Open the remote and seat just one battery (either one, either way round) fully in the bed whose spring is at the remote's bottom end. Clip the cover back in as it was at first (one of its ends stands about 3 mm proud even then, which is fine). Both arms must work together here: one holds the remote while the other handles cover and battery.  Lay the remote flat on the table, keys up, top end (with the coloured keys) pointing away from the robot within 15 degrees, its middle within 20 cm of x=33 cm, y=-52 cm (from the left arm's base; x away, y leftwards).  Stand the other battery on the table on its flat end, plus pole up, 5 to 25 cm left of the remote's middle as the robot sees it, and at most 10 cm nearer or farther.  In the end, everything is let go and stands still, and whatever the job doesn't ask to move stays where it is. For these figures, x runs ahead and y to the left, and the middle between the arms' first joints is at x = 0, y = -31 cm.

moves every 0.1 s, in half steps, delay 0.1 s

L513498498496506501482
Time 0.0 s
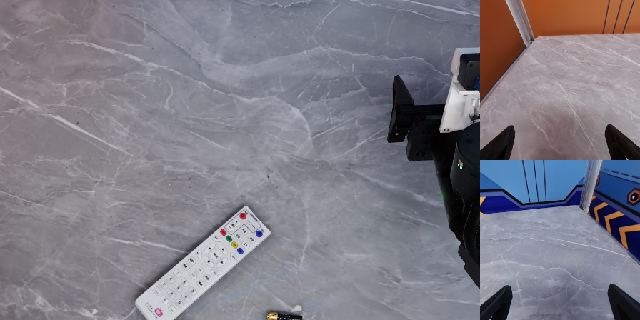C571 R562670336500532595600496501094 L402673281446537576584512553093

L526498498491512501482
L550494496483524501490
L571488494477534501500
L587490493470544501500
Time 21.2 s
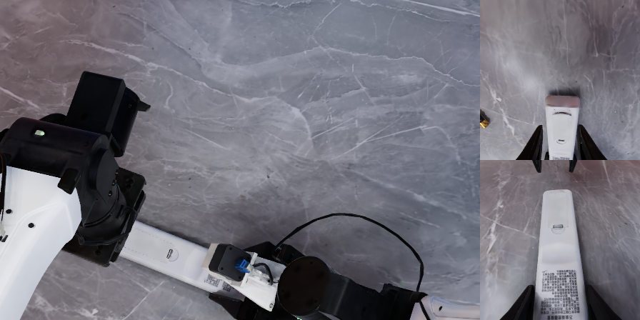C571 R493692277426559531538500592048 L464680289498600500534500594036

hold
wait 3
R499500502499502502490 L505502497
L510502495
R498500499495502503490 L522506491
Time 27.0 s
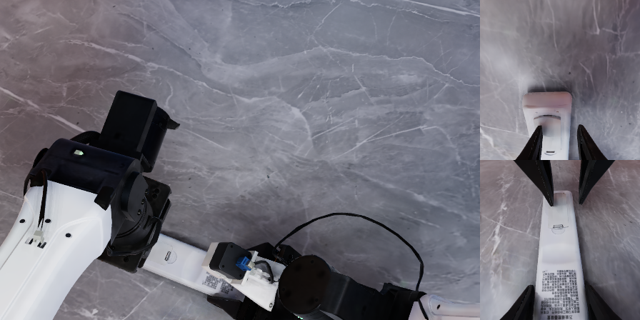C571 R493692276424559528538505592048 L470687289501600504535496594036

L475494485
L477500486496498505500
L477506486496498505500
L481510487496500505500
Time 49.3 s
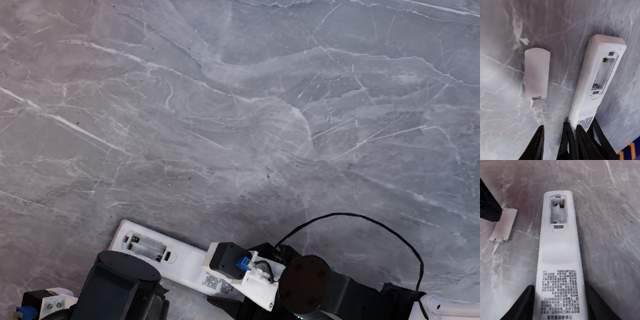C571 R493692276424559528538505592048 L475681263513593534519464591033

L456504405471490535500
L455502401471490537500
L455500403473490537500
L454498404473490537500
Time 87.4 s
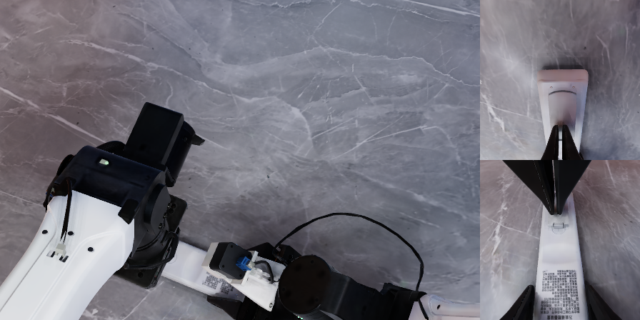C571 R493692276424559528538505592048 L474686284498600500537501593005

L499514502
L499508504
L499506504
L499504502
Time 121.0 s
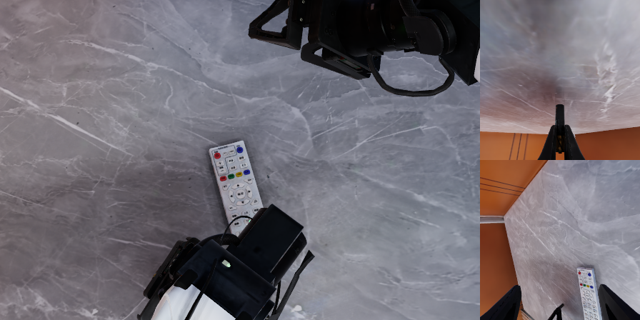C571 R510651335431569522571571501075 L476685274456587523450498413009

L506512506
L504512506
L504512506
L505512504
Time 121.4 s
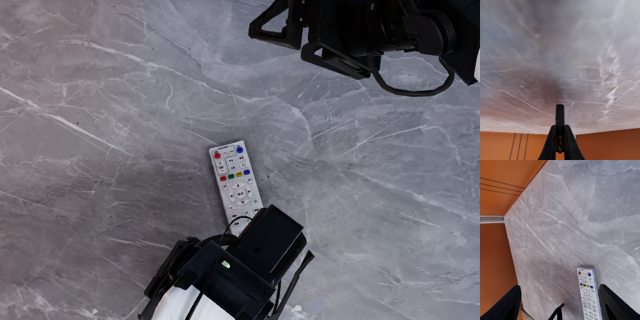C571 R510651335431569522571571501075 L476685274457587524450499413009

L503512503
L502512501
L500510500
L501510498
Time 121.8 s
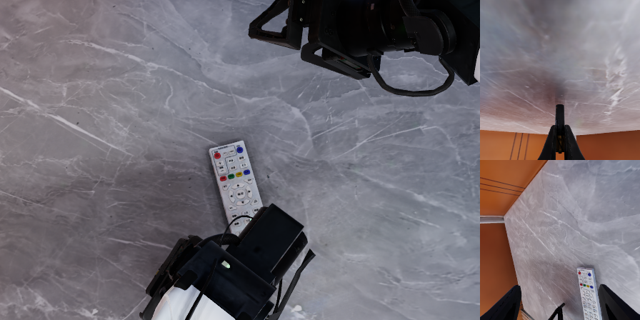C571 R510651335431569522571571501075 L476685275457587525450501413009

L501508498497500501531
L501506498497500501531
L500502500498500499523
hold
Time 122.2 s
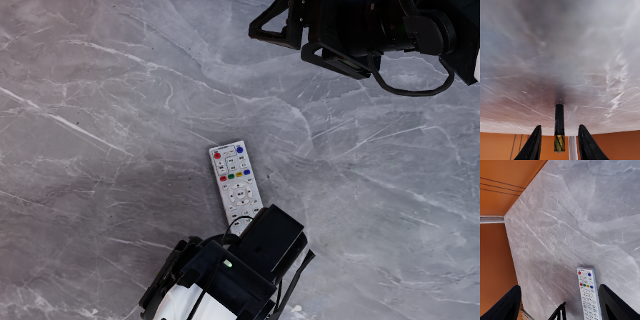C571 R510651335431569522571571501075 L476687274457587524450499413039

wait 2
L502494501
L503490499
L503478499
L504464499
L506446500
L509432499
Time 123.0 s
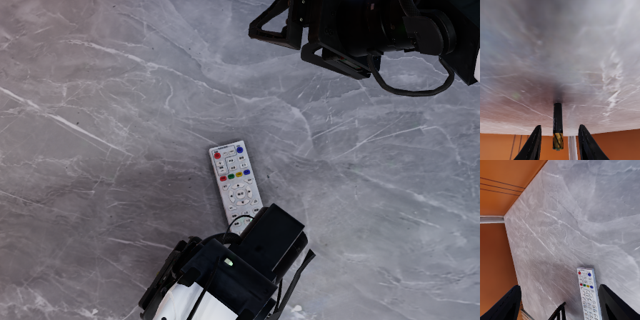C571 R510651335431569522571571501075 L477685274456587523450498413039

L508422494
L507414492
L503420492
L501428492
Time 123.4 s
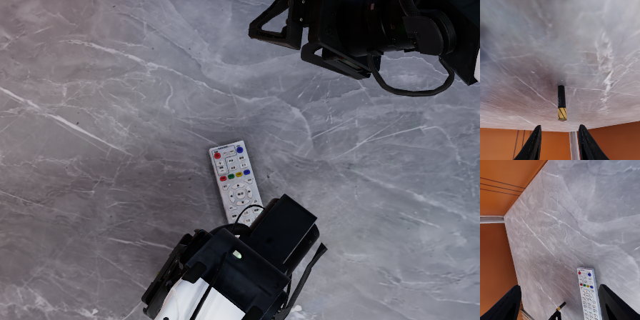C571 R510651335431569522571571501075 L478678275456587523449497414039

L497446491
L498460493
L499466496
L501468498506498496500
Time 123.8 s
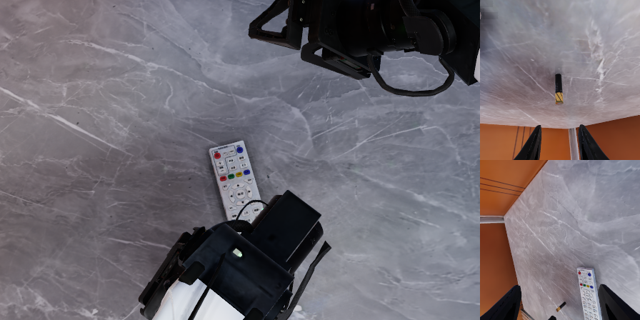C571 R510651335431569522571571501075 L478674274455587522450496414039

L502468501506498496500
L504468501506498496500
L504470501506498496500
L502480501505498497500
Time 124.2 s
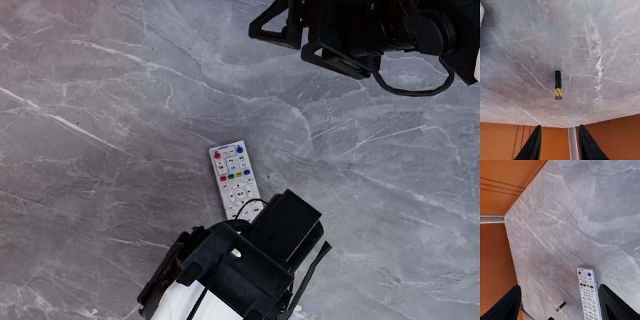C571 R510651335431569522571571501075 L478672274456587523450497413039

L499492497
hold
L500504500
L499504502
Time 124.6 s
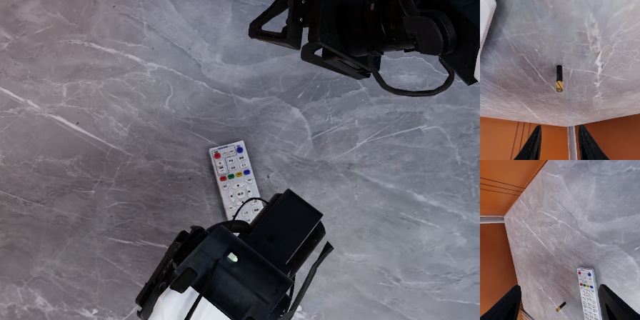C571 R510651335431569522571571501075 L478670273457587524451499413039

L499504502
L499504502
L499504502
L499504502
L499504502
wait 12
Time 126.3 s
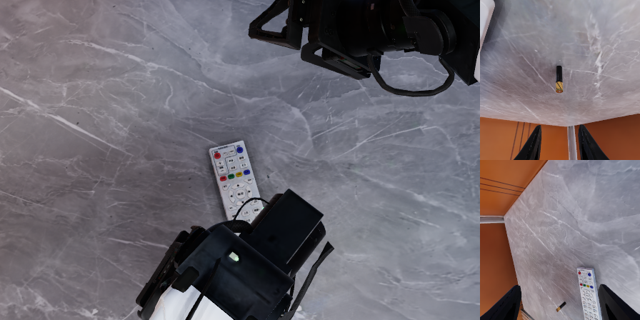C571 R510651335431569522571571501075 L478670273456587524451499413039

done
